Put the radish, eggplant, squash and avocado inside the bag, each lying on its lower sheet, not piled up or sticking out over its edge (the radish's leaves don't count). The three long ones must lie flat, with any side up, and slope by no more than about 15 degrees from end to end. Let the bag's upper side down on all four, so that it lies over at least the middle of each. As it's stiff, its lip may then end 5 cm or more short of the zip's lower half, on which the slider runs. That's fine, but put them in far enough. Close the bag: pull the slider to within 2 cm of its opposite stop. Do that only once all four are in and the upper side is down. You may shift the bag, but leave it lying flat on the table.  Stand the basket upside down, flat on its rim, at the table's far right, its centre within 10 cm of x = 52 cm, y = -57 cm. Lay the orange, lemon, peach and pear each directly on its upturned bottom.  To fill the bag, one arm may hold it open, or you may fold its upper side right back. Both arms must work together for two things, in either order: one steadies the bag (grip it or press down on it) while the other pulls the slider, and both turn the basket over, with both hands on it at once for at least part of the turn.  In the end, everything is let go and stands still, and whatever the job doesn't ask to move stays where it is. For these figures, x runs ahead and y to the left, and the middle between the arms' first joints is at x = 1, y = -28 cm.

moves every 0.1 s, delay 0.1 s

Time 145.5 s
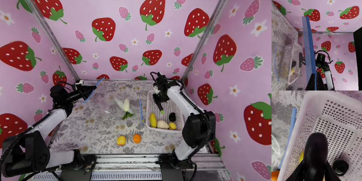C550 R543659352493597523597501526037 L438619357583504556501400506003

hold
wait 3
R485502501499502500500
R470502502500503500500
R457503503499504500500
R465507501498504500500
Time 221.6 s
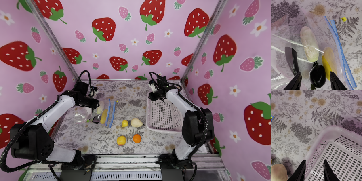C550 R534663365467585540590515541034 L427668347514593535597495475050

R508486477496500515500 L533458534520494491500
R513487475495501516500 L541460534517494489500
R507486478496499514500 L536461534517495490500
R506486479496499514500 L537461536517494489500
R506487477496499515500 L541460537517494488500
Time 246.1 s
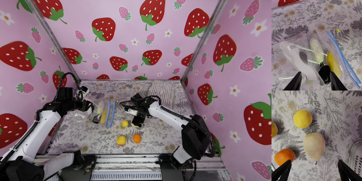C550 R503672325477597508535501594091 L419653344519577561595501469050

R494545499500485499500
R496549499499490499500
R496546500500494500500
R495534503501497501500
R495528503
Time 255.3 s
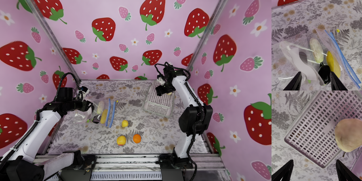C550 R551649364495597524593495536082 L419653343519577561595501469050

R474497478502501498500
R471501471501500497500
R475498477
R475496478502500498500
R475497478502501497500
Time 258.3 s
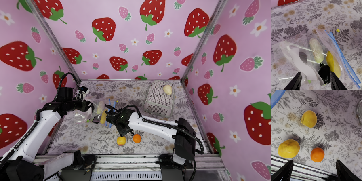C550 R490664305505598521587485547082 L419653343519577561595501469050

R477512479503500497500
R482512482503501496500
R487510487503502497500
R486508488503501497500
R489508488503501496500
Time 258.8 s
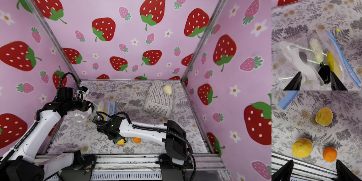C550 R481668297505598521587485548082 L419653343519577561595501469050

R491508490503500496500
R494507492503500496500
R497506493503500496500
R497506494503500496500
R497506494503500496500
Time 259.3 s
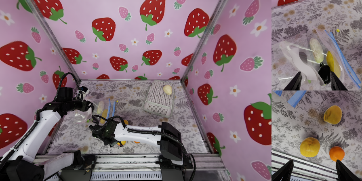C550 R476669293505597522587485547082 L419653343519577561595501469050

R497507493502500495500
R499506495502500495500
R502505497502500495500
R504504498502499495500
R505504498502499495500
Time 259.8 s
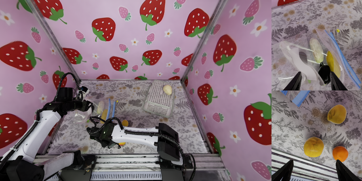C550 R474670292505597522587485547082 L419653343519577561595501469050

R504504498502499495500
R504504498502499496500
R504503499502499496500
R503502500502500497500
R503502501
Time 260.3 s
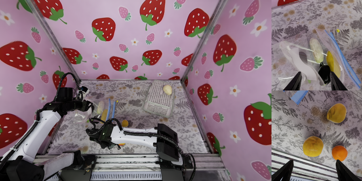C550 R474671291507597523586482548082 L419653343519577561595501469050

hold
hold
hold
hold
R500514499
R501529498
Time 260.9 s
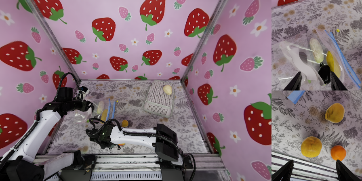C550 R475671292509597524586480547082 L419653343519577561595501469050

R502541497
R501546500
R496546503
R494538505500500504500
R493530506500500504500
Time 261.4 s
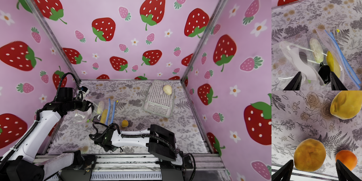C550 R477685291512596524585478547082 L419653343519577561595501469050

R493518505500500504495
R495510504500499503495
R498507503500499502490
R501506503500499501490
R502505503499499500490
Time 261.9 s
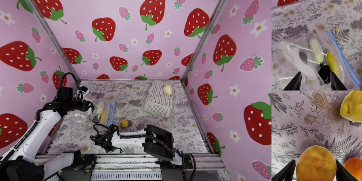C550 R475690291509597524586480547072 L419653343519577561595501469050

R502505503499500500490
R500481500499500500490
R500459496499500501490
R499437495499500500490
R499422494500500502490
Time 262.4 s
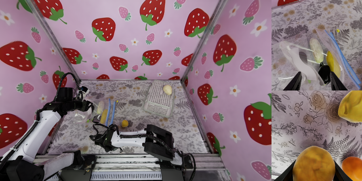C550 R475687291510596524585479548062 L419653343519577561595501469050

R503414495500501502495
R509414494499501500495
R513439493499500498495
R516465493499500497505
R518485492499500495500
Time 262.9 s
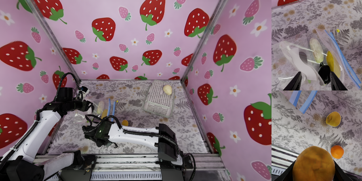C550 R472662292506597525586483547062 L419653343519577561595501469050

R512490493499500497500
R507490494
R504490495
R503490495
R501490497
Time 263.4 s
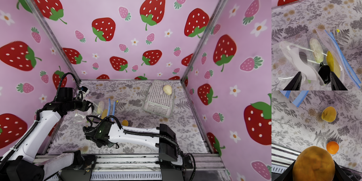C550 R475661291511596524585479548062 L419653343519577561595501469050

R500491499
R499494500
R498498500
hold
hold
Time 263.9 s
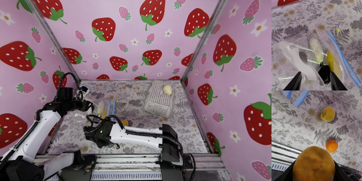C550 R475658291509597524586480547062 L419653343519577561595501469050

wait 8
R507499512
R516497524500498500500
R524496534500497500500
R531494540500496500500
R529493540501494500500
R527495537501493500500
R526496536501492499500
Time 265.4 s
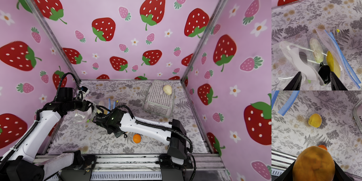C550 R485656303508597524586481548062 L419653343519577561595501469050

R527497537500492499500
R527497537500492499500
R527497537500492499500
R527497536500492499500
R526497535500492500500
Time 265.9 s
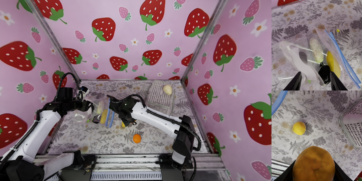C550 R496654318508596525584480551062 L419653343519577561595501469050

R526497535500492500500
R526497535500492500500
R525497535501491500500
R524496536501491501500
R523494538501491501500
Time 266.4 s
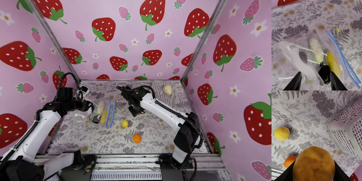C550 R507653333508597525581479555062 L419653343519577561595501469050

R522493539501492501500
R521495540502492501500
R521502540502491500500
R521508540501491499500
R521508542501491500500
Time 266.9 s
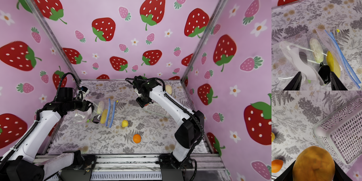C550 R519648347505596528578479558062 L419653343519577561595501469050

R520507544502491500500
R520506544503491501500
R521506543503491500500
R521507543503491501500
R521507544504491501500
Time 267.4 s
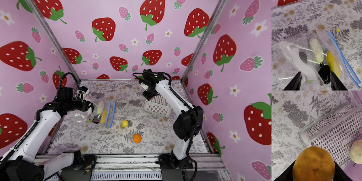C550 R528649360505595531575477562062 L419653343519577561595501469050

R521507544504491501500
R522507545504491500500
R522507545504491500500
R522508545504491501500
R523510544503491501500
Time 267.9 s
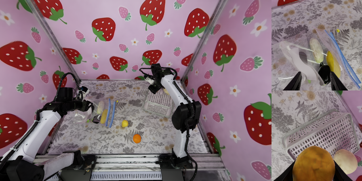C550 R540648377502593536571473566062 L419653343519577561595501469050

R523511544503491501500
R518525535497492500500
R512540524491494500500
R507545513487495500500
R503544504489496500500
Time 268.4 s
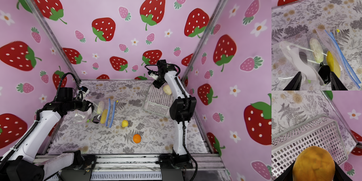C550 R548653391501593537567472569062 L419653343519577561595501469050

R502536498493497501500
R502524497496498501500
R502515501
R502502506503499502516
R502502506503499502516
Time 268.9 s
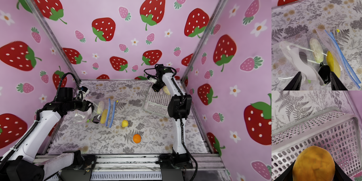C550 R548664391501596527565479573065 L419653343519577561595501469050

R502502504502499502510
R502500504
R503477499504499502500
R503455494506499502500
R497442482508500503500
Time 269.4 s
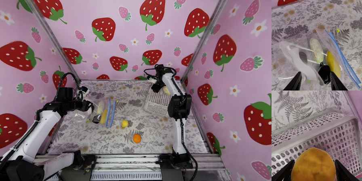C550 R548664391500596528565479573077 L419653343519577561595501469050

R490433471510501503500
R483451460506501503500
R479476456500502503500
R475501457495502502500
R483511474494503501500
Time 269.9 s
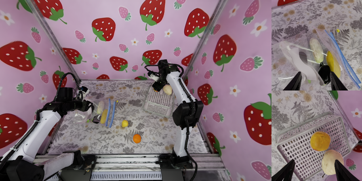C550 R545645378498593535566475571077 L419653343519577561595501469050

R485510475495504501500
R486503472497504501500
R482503461496504501500
R485497472498503501500
R485497473499504501500
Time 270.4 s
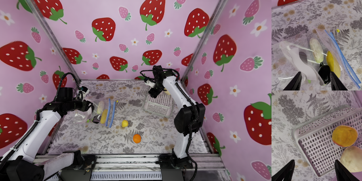C550 R537649366497596527567482572077 L419653343519577561595501469050

R486501470497505501500
R484506461494504500500
R486503471496503500500
R488503470496504500500
R488506466495505500500
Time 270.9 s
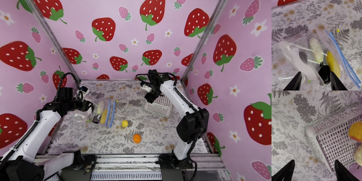C550 R530649354495597523569486571077 L419653343519577561595501469050

R485508458494505500500
R488505468496503500500
R489506469496504500500
R489510468496505500500
R485514460495504500500
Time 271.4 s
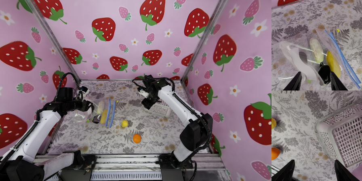C550 R525650342495598519571490570077 L419653343519577561595501469050

R488510471497503500500
R488510474498504501500
R487513473499505501500
R484518464498505500500
R487513474499503500500
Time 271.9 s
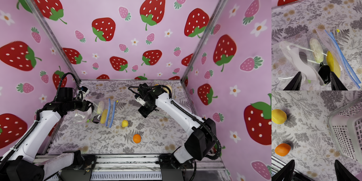C550 R519655328495599513572494570077 L419653343519577561595501469050

R488512477500505501500
R488514476500505501500
R486519467499505500500
R488514475499504500500
R489514477500505501500
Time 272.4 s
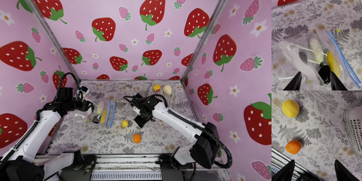C550 R513661316494599510572497569077 L419653343519577561595501469050

R488515476500505501500
R486518470499505500500
R488514476499504500500
R490513482500505500500
R493512485500505501500
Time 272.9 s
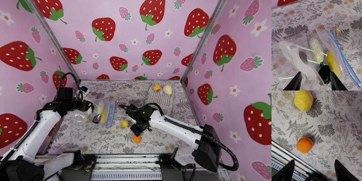C550 R508666305494599508574499568077 L419653343519577561595501469050

R493512483500504500500
R494510486500503500500
R495508489500503500500
R497507491
R498508491
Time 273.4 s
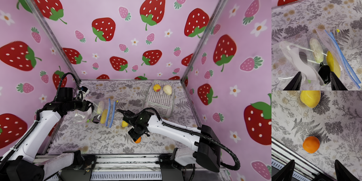C550 R505669299493599508575500566077 L419653343519577561595501469050

R498508492
R498507492
R498507493
R500506495
R502506497
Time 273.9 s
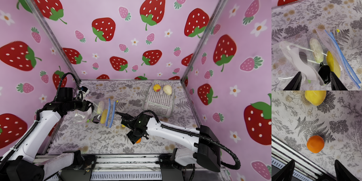C550 R503670296492599507576501565077 L419653343519577561595501469050

R503505499
R503505500
R503504500
R503504500
R503503500
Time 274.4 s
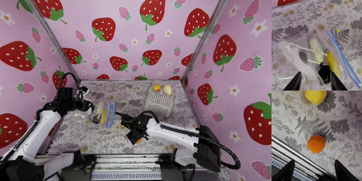C550 R503670296492599507576501565077 L419653343519577561595501469050

R502502500
hold
hold
hold
hold
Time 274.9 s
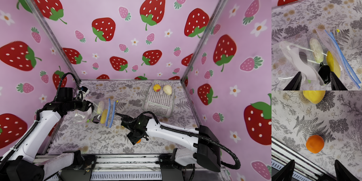C550 R503671296494599508576500565077 L419653343519577561595501469050

R500515500
R500530500
R500533500
R496535503
R491537506
R492536506
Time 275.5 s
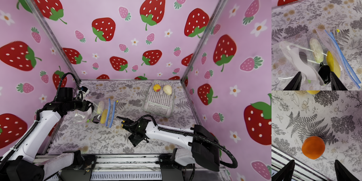C550 R505681295495600508576499565077 L419653343519577561595501469050

R493532505
R492523506
R493519506
R495514505500501501495
R498511503499500500495
